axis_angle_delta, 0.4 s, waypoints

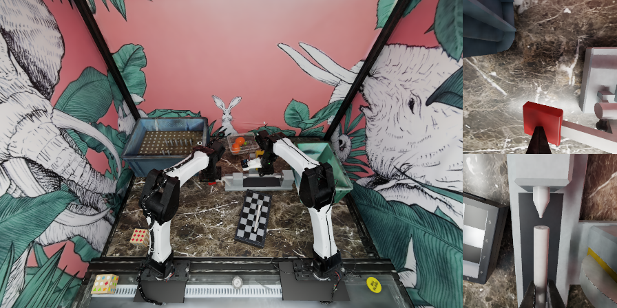R 399 -107 98, -1 13 -99, 100 2 -1, 11. L 368 140 87, 15 3 -99, 2 -100 -2, 0. Camera -120 43 879, 64 0 -77, 0 -100 0

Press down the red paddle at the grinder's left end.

right position: 0.2 -0.2 -0.9; rotation: -0.98 -0.15 0.11 0.3; gripper: 0.0
left position: 0.6 -0.5 -2.7; rotation: -0.69 0.62 -0.36 1.4; gripper: 0.1
